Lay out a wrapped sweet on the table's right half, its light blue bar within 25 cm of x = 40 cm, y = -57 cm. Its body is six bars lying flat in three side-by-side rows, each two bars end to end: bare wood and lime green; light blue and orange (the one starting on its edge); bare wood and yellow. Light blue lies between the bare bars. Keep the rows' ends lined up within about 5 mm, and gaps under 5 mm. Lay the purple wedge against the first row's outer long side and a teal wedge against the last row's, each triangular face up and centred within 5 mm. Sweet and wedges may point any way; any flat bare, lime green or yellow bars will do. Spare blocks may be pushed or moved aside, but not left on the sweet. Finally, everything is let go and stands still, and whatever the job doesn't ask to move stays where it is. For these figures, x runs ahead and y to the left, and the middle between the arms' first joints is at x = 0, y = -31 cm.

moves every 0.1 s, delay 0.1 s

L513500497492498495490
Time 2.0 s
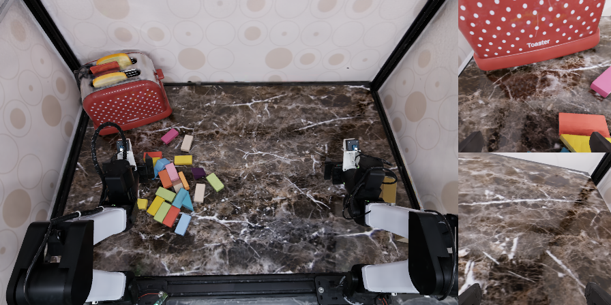C562 R596695351509548587598481500092 L425692348478543587597513518093

L525500495485496491490
L547496490472491483474
L559493485462486477479
L564501474450481473468
L562515459441479473478
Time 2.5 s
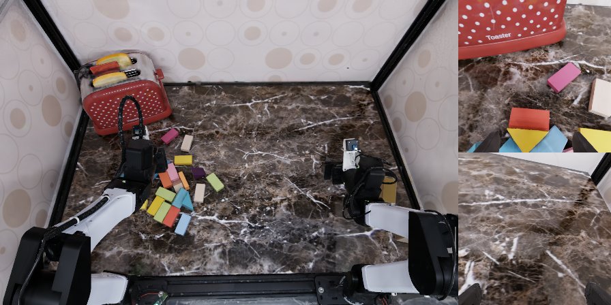C562 R596695351509548587598481500092 L444686352488564576599499517058

L555534448435479475473
L551538442435481477483
L532533446450485485491
L514527453465489493500
L503516464478493498500
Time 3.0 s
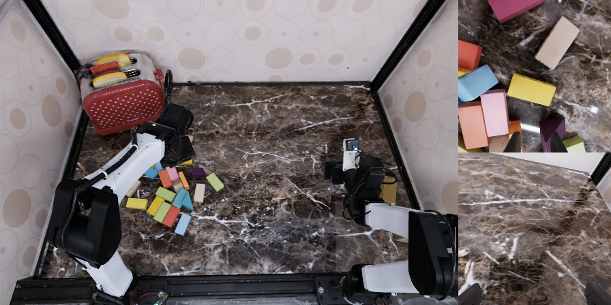C562 R596695351509548587598481500092 L465694344504598521591488540026

L501506478488495500500
L501500488493497500500
L501498493496498501500
L501498495497499501500
L500498495497499501500
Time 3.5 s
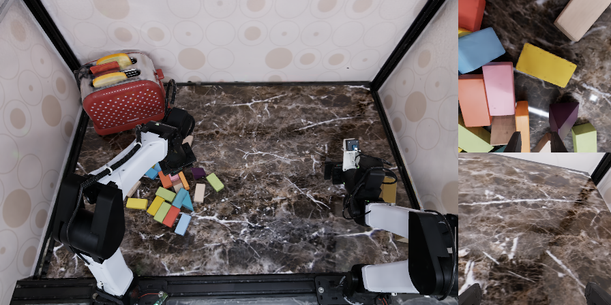C562 R596695351509548587598481500092 L466696340504599514589490544026

L500499496
L499501497
L499501498
hold
hold
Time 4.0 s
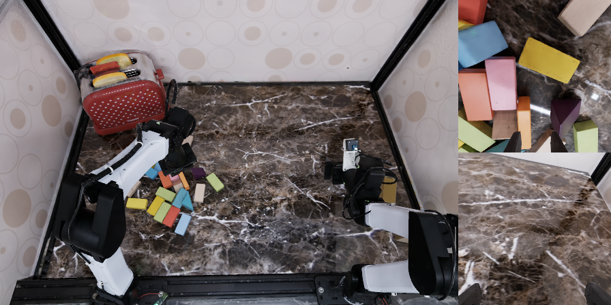C562 R596695351509548587598481500092 L466696338503599511589492545026

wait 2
L498498500
L497497498499501500500
L497497498
L497497499
L498497500
L499498500
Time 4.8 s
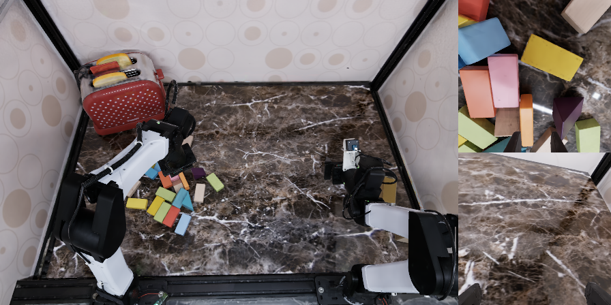C562 R596695351509548587598481500092 L466696338503599510589493545026

L499498500
L499498500
L499498500
L499498500
L499498501
L499498501
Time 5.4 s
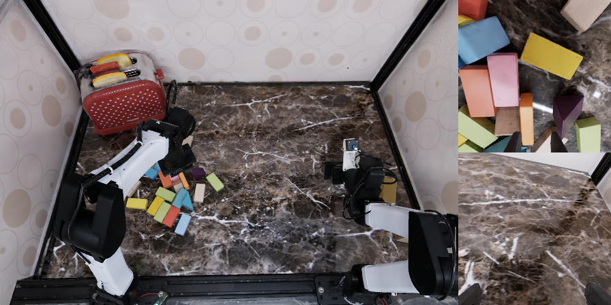C562 R596695351509548587598481500092 L466696337503600509590493544026

L499498501
L499498501
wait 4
L499507499498500501500
L498516498495499502500
L497522497493499503500
L497528495492500503500
L496527494492500503500
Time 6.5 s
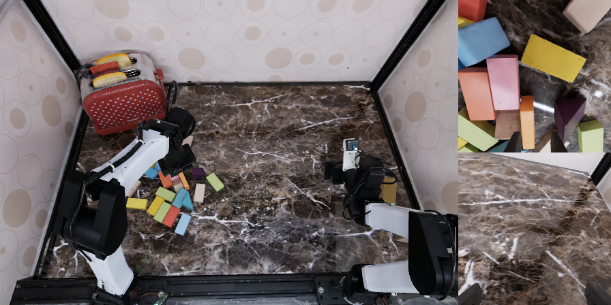C562 R596695351509548587598481500092 L465698338502600507590495544026

L497523494493500503500
L498518495495500502500
L498515495496500502500
L498511496497500501500
L498511496497500501500
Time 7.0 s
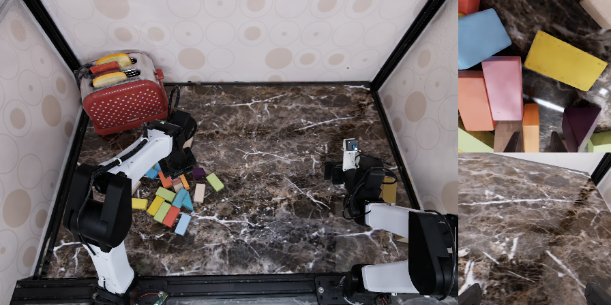C562 R596695351509548587598481500092 L465702337501600503590498544026

L498511496497500501500
L499511496497500501500
L499510496497500501500
L499508496
L499505497
L500503498
hold
